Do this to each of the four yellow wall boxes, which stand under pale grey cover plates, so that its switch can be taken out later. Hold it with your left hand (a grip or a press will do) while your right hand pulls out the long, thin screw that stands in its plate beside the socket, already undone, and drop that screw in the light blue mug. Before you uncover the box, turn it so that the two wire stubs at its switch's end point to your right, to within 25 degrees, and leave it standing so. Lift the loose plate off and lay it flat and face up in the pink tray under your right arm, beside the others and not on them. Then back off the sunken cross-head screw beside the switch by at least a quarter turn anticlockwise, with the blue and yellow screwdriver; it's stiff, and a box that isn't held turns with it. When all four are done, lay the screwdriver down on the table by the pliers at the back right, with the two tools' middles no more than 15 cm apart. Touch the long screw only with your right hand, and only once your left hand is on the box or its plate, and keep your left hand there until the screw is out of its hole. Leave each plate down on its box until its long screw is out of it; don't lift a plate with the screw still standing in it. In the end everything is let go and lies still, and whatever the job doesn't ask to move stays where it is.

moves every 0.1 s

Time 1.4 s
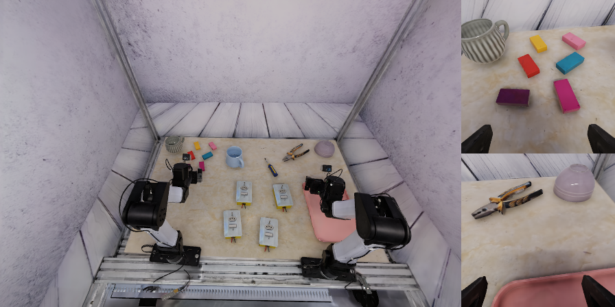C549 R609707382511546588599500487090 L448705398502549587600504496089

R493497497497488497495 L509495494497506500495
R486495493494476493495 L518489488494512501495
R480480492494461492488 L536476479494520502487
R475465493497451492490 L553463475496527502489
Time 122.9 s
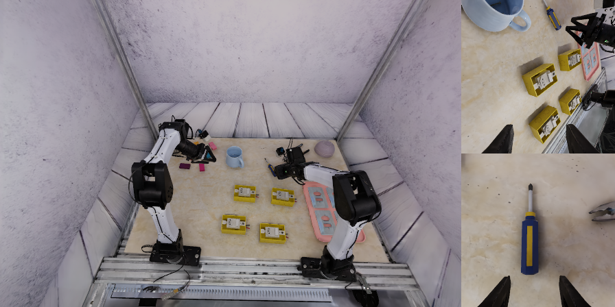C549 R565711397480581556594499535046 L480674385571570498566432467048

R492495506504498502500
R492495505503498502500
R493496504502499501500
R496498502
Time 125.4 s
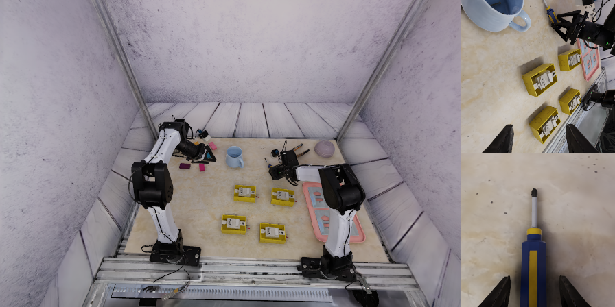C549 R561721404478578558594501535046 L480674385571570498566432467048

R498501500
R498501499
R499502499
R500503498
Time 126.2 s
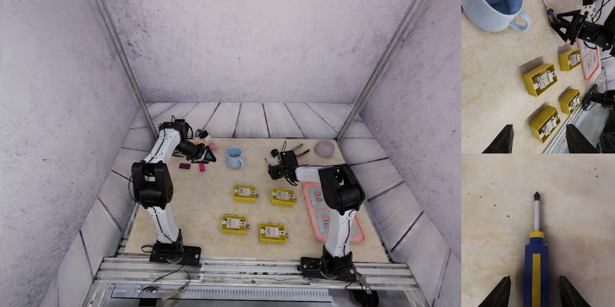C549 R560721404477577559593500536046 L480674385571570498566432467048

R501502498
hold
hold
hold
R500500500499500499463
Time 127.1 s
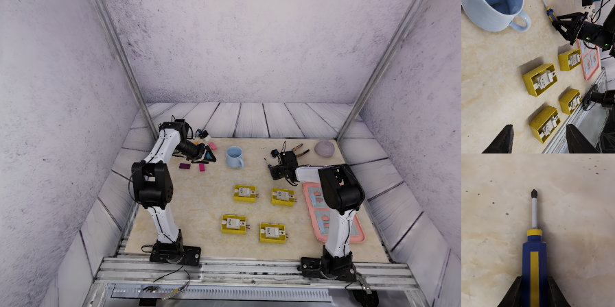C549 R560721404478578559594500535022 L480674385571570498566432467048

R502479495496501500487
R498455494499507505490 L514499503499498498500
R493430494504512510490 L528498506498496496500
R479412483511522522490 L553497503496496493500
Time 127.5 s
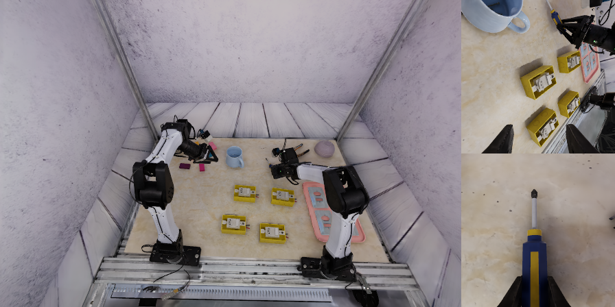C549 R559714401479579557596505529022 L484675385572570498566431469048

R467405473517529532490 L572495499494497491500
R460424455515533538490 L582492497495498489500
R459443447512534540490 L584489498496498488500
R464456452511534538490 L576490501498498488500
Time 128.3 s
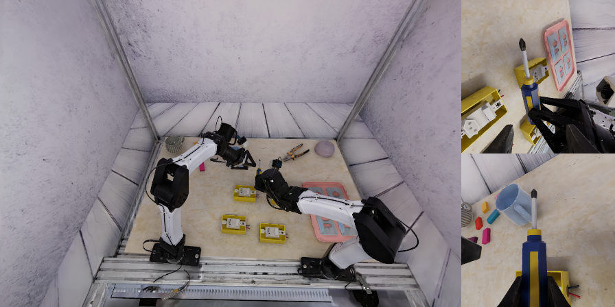C549 R533689371474556578586550492022 L525677379579561488556422473048

R503477501508509508490 L511491505502499496500
R506481504506506506490 L506490506502499496500
R505482503506504505490 L505490506503499497500
R503482503506503505490 L505491505503500497500
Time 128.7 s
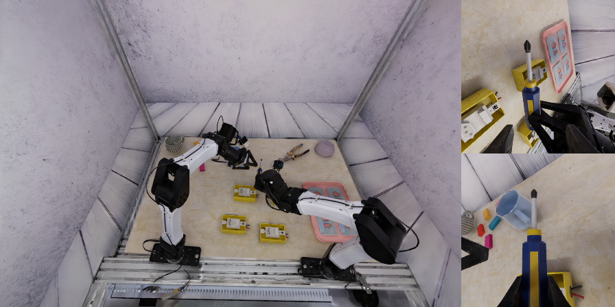C549 R533688371476555580584553489022 L526676379579560489556421474048

R503482503506502504490 L505491504503500497500
R502484503505502504490 L503492505502500497500
R501489502504501502490 L503493504502500498500
R501496501 L502494503
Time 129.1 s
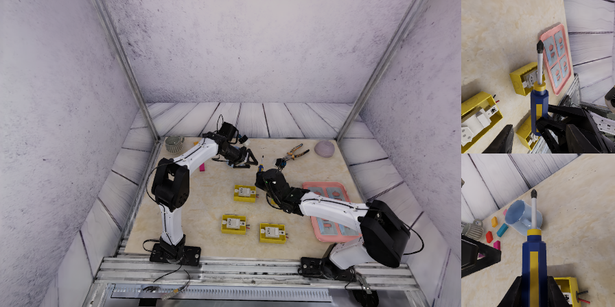C549 R534684372476549584582557490022 L527675380581558490554421472048

L502497501
R500502500
hold
hold
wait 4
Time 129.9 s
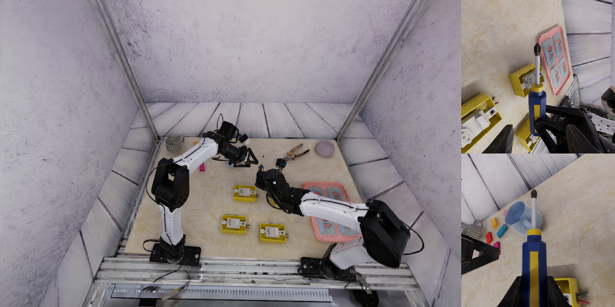C549 R534684372476549584582556490022 L527674380581558490554421472048

hold
hold
L507505503501500499495
L515510506503499499495
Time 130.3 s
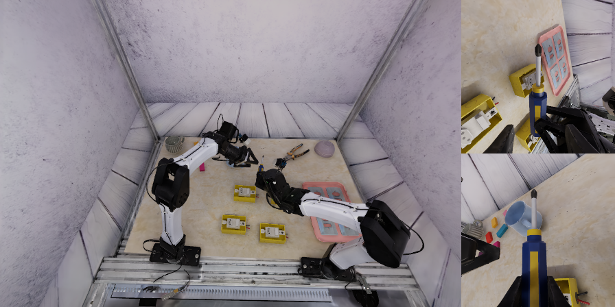C549 R534684372476549584582556490022 L527674381581558491554420472046

L522515505503499499494
L525519502
L521522498500500501500
L516524497
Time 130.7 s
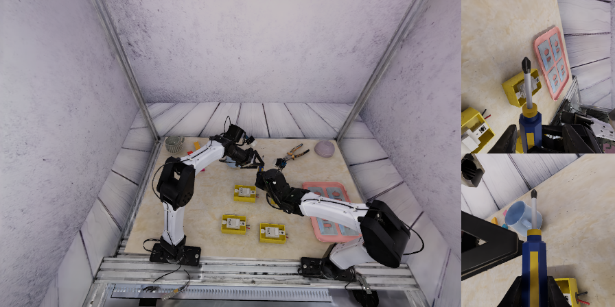C549 R534684372476549584582556490022 L535678380582556490551419470042

L508519499499499503500
L503514500500498503500
L500509501
L499507501
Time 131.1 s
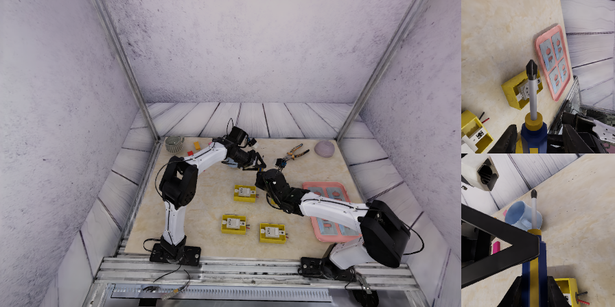C549 R534684372476549584582556490022 L537680380582556489552419471042

L499507500
L499507500
L499506499
L499503500
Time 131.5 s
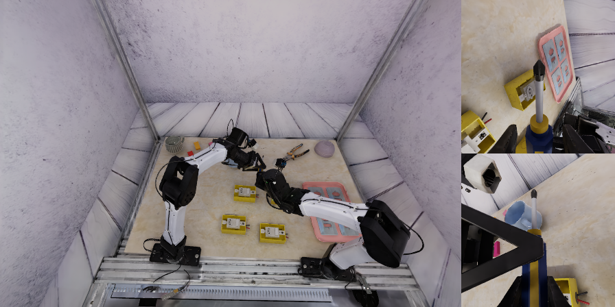C549 R534684372476549584582556490022 L537682380581558490553421471042

L499501500500500500467
L499499500500500500467
L499499500500500500482
L499499500500500500487
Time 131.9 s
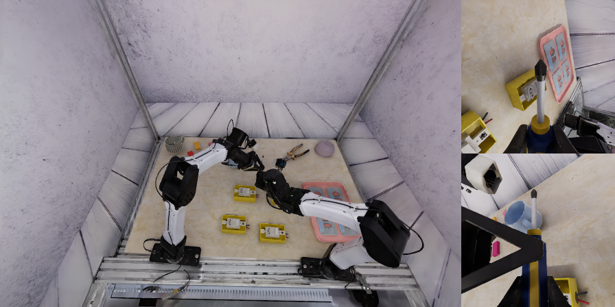C549 R534684372476549584582556490023 L537682380581558490554421471022

L499499500500500500487
L499499500500500500487
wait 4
R500500500499500500518
R500500500499500500518
R500500500500500500514
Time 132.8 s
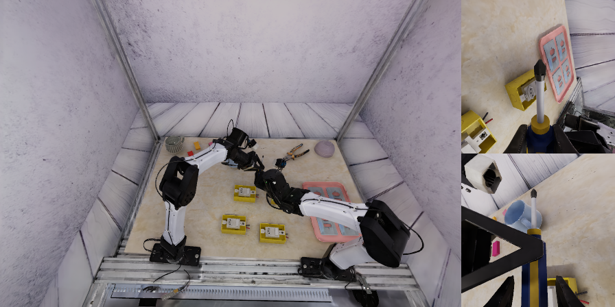C549 R534684372476550584582556490039 L537682380581558490554421471022

hold
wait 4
L500500500492495500490
L499502501484489500490
L498505500474482501490
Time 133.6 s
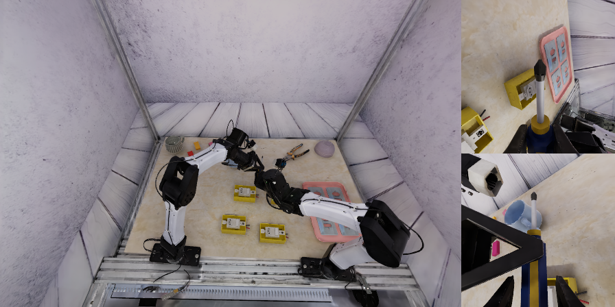C549 R534684372476550584582556490039 L536683380581558490556419480022

L497507499467477502490
L496507499464474502490
L495504501464473501490
L495502501464472501490
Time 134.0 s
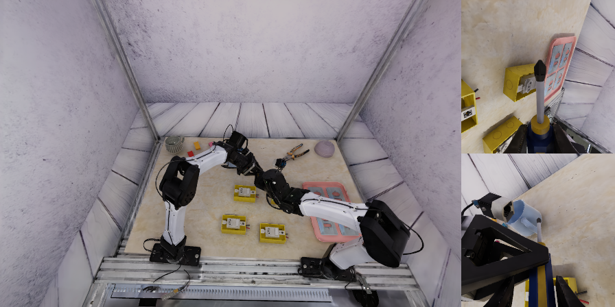C549 R534684372476550583582556490039 L535688379580559489560423521022

L495499501465472501490
L495496499465473500490
L496494498466473500490
L496494498469475500490
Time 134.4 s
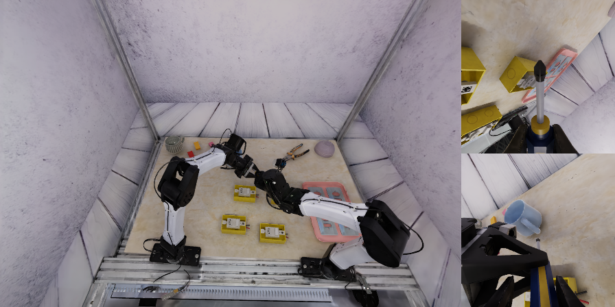C549 R534684372476550583582556490039 L533690377580559490553439560022

L497494498472478500490
L497494499480484499490
L498494499487489499490
L498493500493494498490
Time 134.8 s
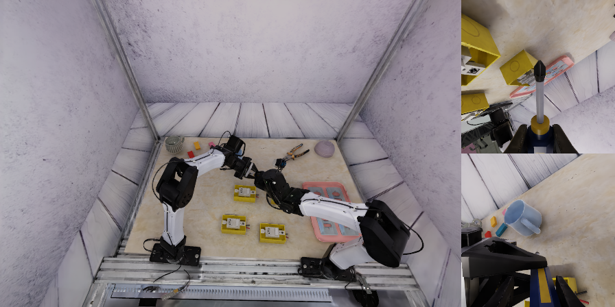C549 R534684372476550583582556490039 L532691376580559490543454577022

L499492501497496498490
L500492502499498497490
L499492502500498497490
L499492502
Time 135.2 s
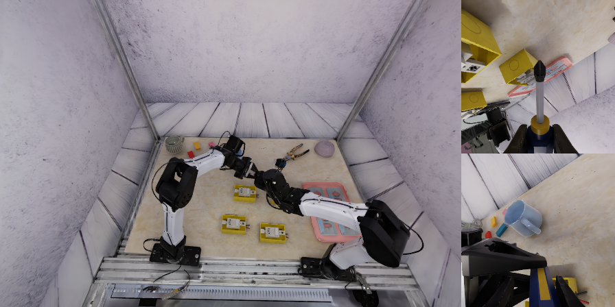C549 R534684372476550584582556490039 L532691376580559491542455579022

L499493501
L500494501
L501497500
hold
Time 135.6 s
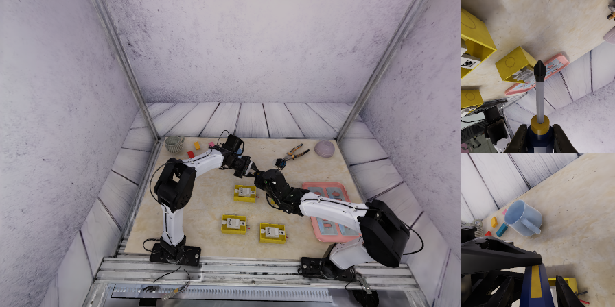C549 R534684372476549584582556490039 L532689377582557492540454579022

hold
hold
hold
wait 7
R500500500500500500470
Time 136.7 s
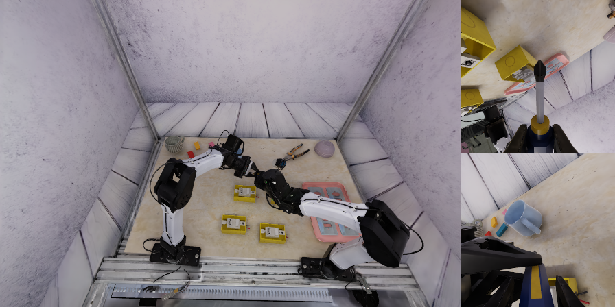C549 R534684372476549584582556490032 L532689377582557492540454579022

R500500500500500500470
R500500500500500500484
R500500500500500500487
R500500500500500500487
R500500500500500500487
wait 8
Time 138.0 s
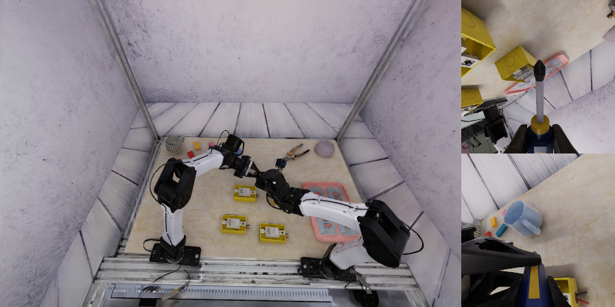C549 R534684372476549584582556490022 L532689377582557492540454579022

L500501500499500501523
L500501499499500501523
L500501500499500501518
hold
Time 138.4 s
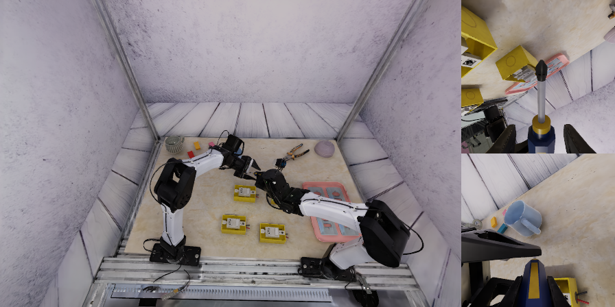C549 R534684372476549584582556490022 L532689376582557492540454580044

hold
hold
hold
hold
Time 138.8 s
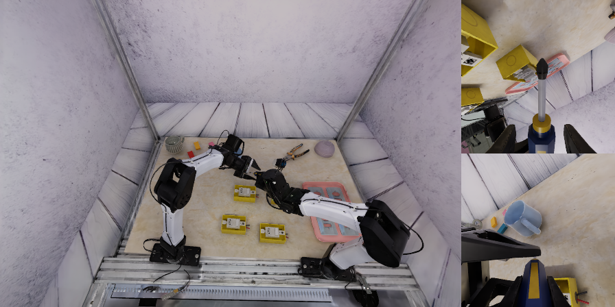C549 R534684372476549584582556490022 L532688376582557492540455580044

L489496498500502500500
L478491494500504501500
L465484495505508501500
L457476496511510499500
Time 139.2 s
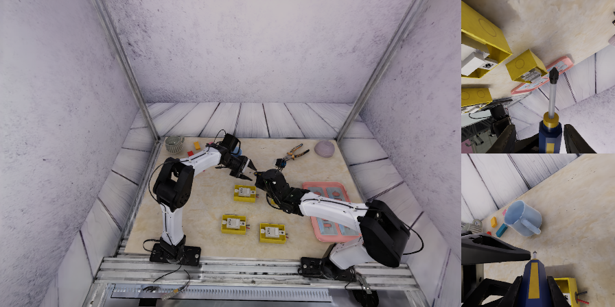C549 R534684372476549584582556490022 L525689377579560489543456579044

R499503494491497493490 L460477495527522497507
R498506488482493486490 L465482492540533497507
R495505485473490479490 L471492490551543497511
R495508481467488473490 L471499491558548498507
